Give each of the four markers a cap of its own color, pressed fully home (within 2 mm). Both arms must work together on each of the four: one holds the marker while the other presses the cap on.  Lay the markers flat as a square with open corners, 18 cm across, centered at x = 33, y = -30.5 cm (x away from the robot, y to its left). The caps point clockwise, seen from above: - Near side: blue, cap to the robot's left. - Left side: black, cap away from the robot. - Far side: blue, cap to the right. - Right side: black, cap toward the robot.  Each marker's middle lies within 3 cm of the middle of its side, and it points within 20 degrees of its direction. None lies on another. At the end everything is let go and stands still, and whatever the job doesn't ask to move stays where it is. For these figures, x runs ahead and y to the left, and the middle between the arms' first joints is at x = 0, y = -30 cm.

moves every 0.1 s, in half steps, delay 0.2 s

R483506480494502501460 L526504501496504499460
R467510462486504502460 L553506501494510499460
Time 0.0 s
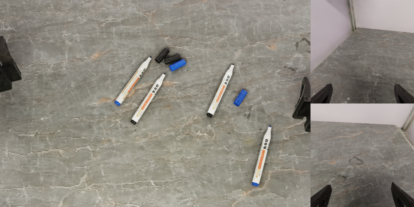C577 R582671300512541591599495489092 L413667318473532591596507526092

R457512447476506505460 L577508502490516497460
R457510445471510506480 L585502505487518496471
R471518449469512506488 L572496509489514495480
R475528449463514507500 L572494509487514496494
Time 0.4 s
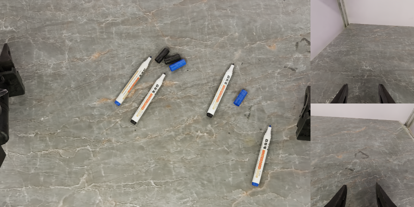C577 R575670294511547588599495490034 L423670317482538591598508516030

R477524451461516507500 L573496507488514498500
R478512458465516507500 L570494507488514498500
R478510458465516507500 L573496507488514498500
R480514454463516507500 L575502504484514498500
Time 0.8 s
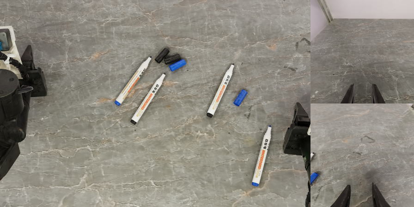C577 R568674286512563576599496488033 L437671317493545589600508504025

R482514456465514507500 L573504505484514498500
R482510456465514507500 L577512502482516500500
R482508456465516507500 L579516502480518501500
R483506460469514506500 L575516500480518501500
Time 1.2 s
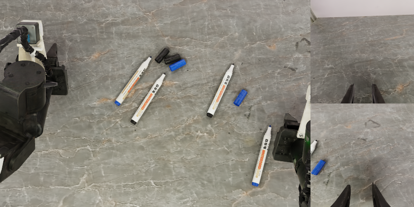C577 R564676281512576564599498484033 L449671318501551586600508494025

R485510460465514507500 L579512502480520501500
R486516457461514507500 L583512501480520503500
R487514461463512507500 L579512500482518502500
R480514458461510509500 L582514497480522505500
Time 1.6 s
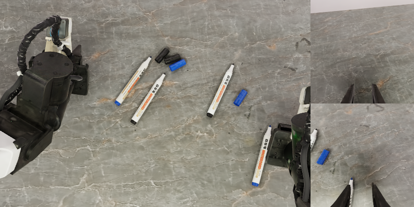C577 R561676277512585551598498479033 L462672318510559580598508483025

R478514454457510510500 L582516497478522505500
R479512460463508509500 L566512499482518504500
R478512458461510511500 L570512497480522505500
R478514452455510512500 L572514495479526507500
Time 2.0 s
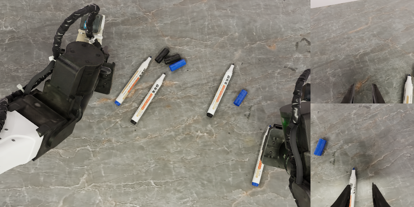C577 R558677274510592538597499476033 L473674319516565574596507473025

R476514453451510514500 L582514497475530509500
R473512451451508514500 L586516495476534513500
R475512449455508514500 L579518490474534516500
R479510448459508511500 L571520487474536518500
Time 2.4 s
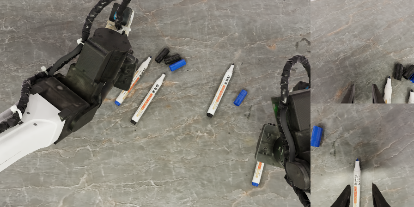C577 R555679271506598520596500472033 L485675320524572565592506460025

R482510452467506508500 L562522484474536519500
R482508454473504508500 L556520485474536519500
R487504463480504505500 L552520483475536521500
R490502471484502502500 L550520481475536521500
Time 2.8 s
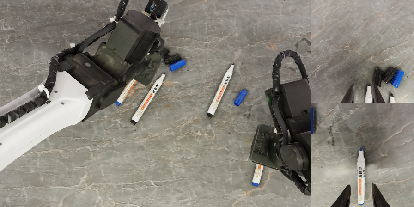C577 R552681267500600507595502469033 L498676320529581552582507444025

R495500478486502500500 L544520480475538523500
R497500480488500500500 L539522477475538523500
R498498482490500499500 L535522475477538525500
R498498482490500499500 L531520474477538527500
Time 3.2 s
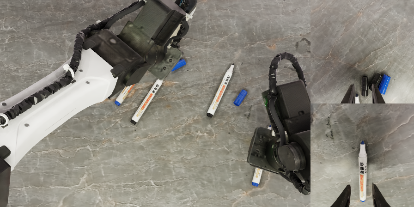C577 R551681265500600505595502468033 L506677321529587540571508430025

R500498484492500499500 L527520474479536527500
R501500490494500499500 L521518475479534525500
R501500494 L509518473483526520500
L503518473484520518500
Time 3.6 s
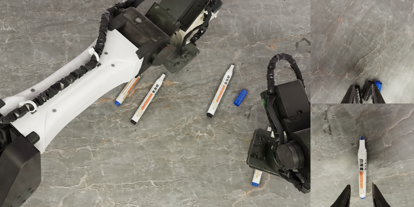C577 R551681264500600502595501468033 L512678321527591531560509421025

L503518473486518518500
L509514479488516516500
L512514480490514513500
L510514481489512511500
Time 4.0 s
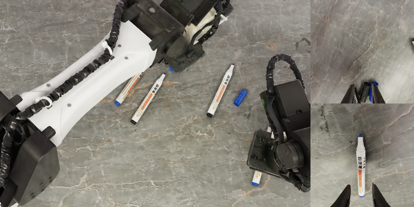C577 R551681263500600501595500468033 L514679321523594525553510416025

L508514481491510509500
L502512484491506507500
L498510482493504507500
L498508484493504505500
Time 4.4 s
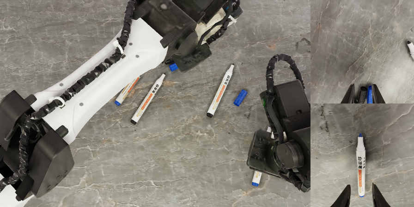C577 R551681263500600501595500468033 L515680320521595522549509413025

L498508486495504505500
L500506488495504505500
L501506490497504504500
L501508490
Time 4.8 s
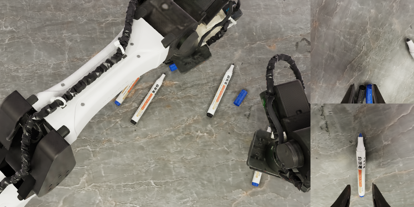C577 R551681263500600501595500468033 L515680319520596521549509413025

L499506490
L497506496
L498504498
hold
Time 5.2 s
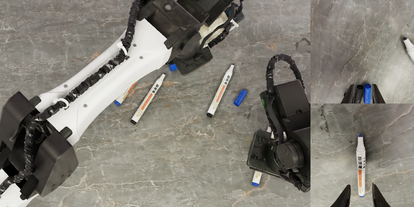C577 R551681263500600501595500468033 L516681318519596520547509412025

hold
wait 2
R500508498 L504506499
R497514496498500500500 L508512497500500498500
R497524494 L509520495
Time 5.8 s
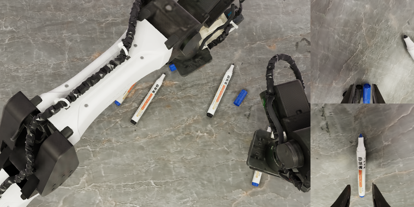C577 R551681264500600501595500468033 L515681318519596519547508412025

R499532490 L509528493
R500536488 L507532493
R502536488 L508530497
R501530490 L506522501
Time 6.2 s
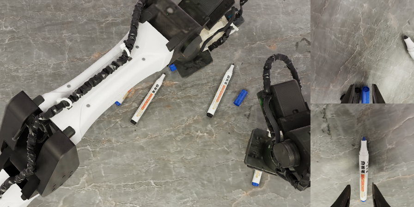C577 R550684264500600501595500469033 L516684317519596519547508412025

R501526492 L504522501
R501518492 L497518494
R503514490 L489514491
R502512488 L491508493
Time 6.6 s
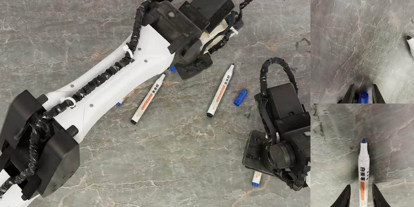C577 R550687265500600502595501469033 L516686317519596519546508412025

R502512486 L487498494
R504512483 L483498490
R504512483 L480498488
R502508486 L476500485
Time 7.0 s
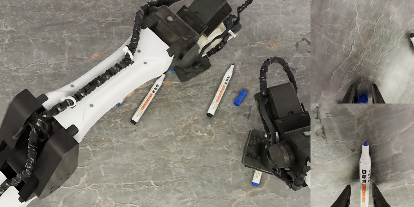C577 R550687265500600502595501469033 L516687317521596520547509412025

R501504494 L471500482
L471500482
L476500483494500503500
L478500487494500503500
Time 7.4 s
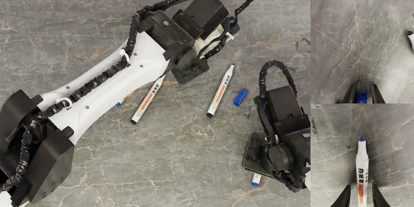C577 R550688263500600500595500469033 L515687315522595521547509412025

L478500487494500503500
L478500487495500505500
L478500487495500505500
L481500490495498505500
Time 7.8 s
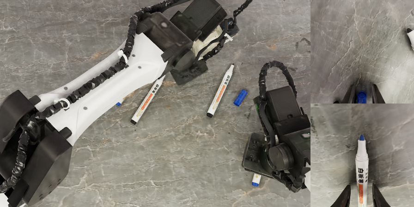C577 R550688263500600500595500469033 L515687315522595521546508412025

L483500494497498504500
L488500498
L490500499
L494500501
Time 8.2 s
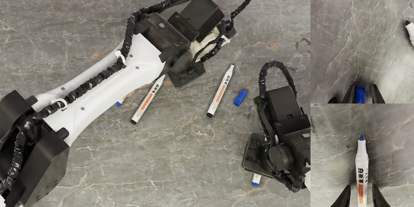C577 R550688263500600500595500469033 L513687314521596519546507412025

L496500503
L497500504
L496500503
R500500500500498500467 L498500502500500500476
R500500498500498500467 L498500502500500500476
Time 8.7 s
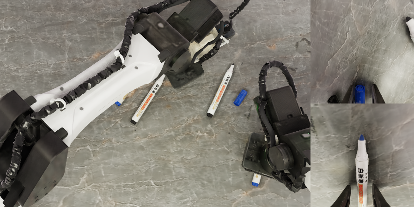C577 R550688263500600500595500469023 L513688313521596518546507411019

R500500500500498500487 L501498504502500500488
R500500500500498500488 L501498504502500500487
R500500500500498500488 L501498504502500500487
R500500500500498500488 L501498504
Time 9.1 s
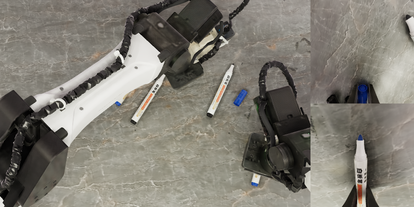C577 R550688263500600500595500469012 L512688313520596517546506411014

L501480504
L501462504
L498454500493486495490
L502446502488472487490
R500482500 L508444501485460480490
R500464500 L510444499485454476490
R490448501501496504490 L513442492484452472490
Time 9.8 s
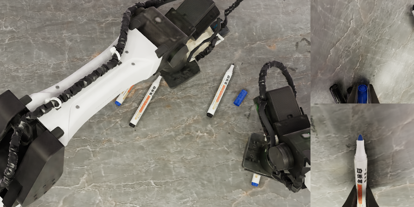C577 R550688262500600499595500469012 L508686312517598513556501417014

R479434507505490507490 L515436490486450468490
R463432513510478515490 L514438486485450466490
R451438510509468521490 L515442488487450463490
R443448510507462523490 L517448492489450461490
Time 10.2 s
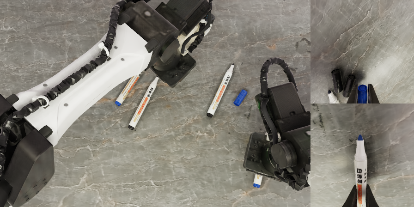C577 R549682263498600499596501473012 L506682309521598508572491431014

R437454510507460525490 L519450493491450459490
R431460511508458527490 L522450497495448458490
R429462513508456527490 L524448499496448456490
R429466513506456528490 L526448501498450456490
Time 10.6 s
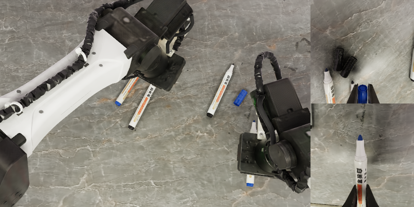C577 R541678263488599499599512491012 L502680305528596506585478452014

R427470514504456528490 L525448505500450454490
R429476511500456528490 L525448507504450453490
R431478511498456529490 L525450509504450453490
R435478511498456531490 L526448511508450453490
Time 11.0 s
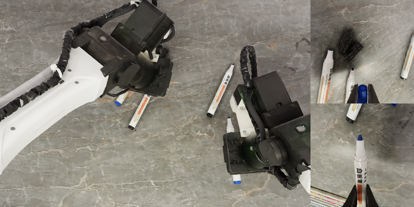C577 R532675264477597496597523512012 L499679301537592510591466476014

R438476506498456531490 L528446512510450450490
R442476504496454531490 L526446513512450450490
R442474502494454529490 L526442515514450452490
R446476501492456529490 L526440517516450452490
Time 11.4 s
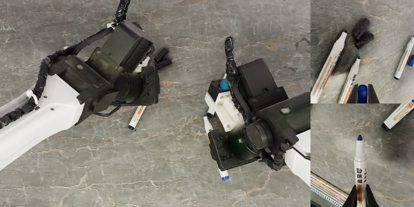C577 R525674266468594487589535530012 L496679297546587519589454499014

R449476497491458527490 L526440515518450453490
R453474494491462525490 L526440515520450453490
R457474492491468521490 L526440511522450453490
R459472491492476519490 L526438513524450452490
